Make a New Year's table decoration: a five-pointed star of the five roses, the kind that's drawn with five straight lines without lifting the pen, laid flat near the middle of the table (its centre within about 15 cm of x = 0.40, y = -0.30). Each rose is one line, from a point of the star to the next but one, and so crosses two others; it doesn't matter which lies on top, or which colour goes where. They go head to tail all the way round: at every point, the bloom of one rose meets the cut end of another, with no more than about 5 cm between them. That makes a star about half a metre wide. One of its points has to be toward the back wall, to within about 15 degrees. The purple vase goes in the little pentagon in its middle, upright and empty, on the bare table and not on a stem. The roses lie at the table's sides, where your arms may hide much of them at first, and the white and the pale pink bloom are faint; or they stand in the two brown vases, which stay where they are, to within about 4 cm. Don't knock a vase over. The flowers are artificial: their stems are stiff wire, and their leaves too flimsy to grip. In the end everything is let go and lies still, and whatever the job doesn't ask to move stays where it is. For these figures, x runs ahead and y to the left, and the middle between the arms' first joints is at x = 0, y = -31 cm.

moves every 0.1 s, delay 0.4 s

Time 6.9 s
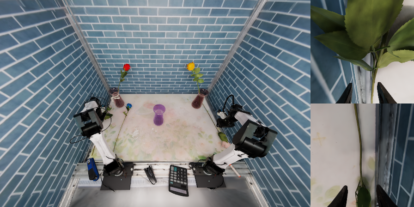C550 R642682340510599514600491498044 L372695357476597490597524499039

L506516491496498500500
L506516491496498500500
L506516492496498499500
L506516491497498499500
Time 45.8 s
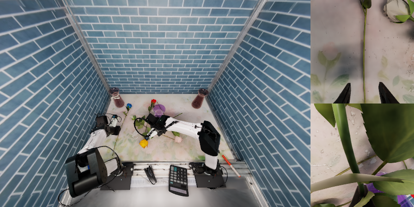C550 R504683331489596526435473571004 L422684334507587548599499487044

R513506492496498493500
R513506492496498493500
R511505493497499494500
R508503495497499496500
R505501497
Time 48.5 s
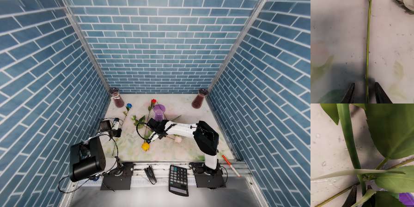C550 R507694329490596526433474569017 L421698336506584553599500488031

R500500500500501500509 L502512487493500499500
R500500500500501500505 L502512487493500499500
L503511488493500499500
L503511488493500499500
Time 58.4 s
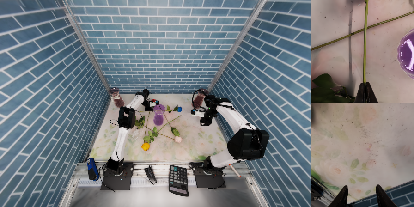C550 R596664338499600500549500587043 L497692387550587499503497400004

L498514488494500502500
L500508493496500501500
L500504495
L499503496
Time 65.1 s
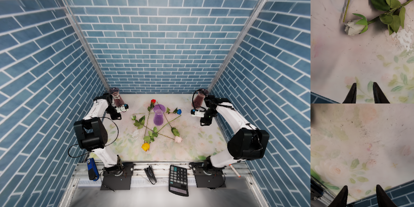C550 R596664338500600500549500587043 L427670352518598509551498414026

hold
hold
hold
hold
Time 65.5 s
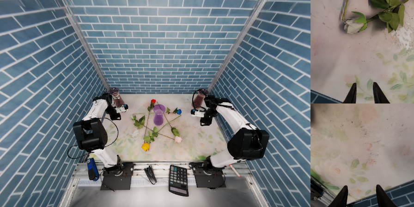C550 R596664338500600500549500587043 L426669351518598509551498414026

hold
hold
hold
hold
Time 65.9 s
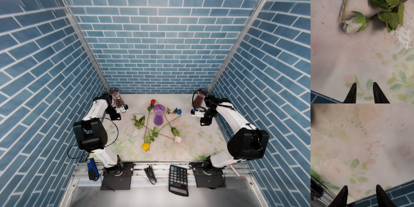C550 R596664338500600500549500587043 L426669351518598508551498414026

hold
hold
hold
hold
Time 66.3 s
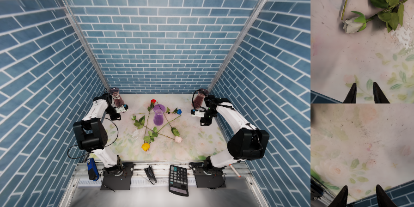C550 R596664338500600500549500587043 L426669351518598508551498414026

hold
hold
hold
hold
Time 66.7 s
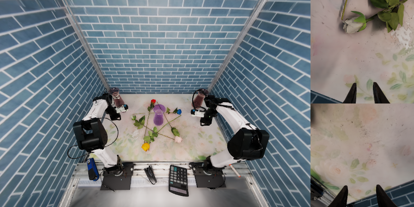C550 R596664338500600500549500587043 L426669351518598508551498414026

done
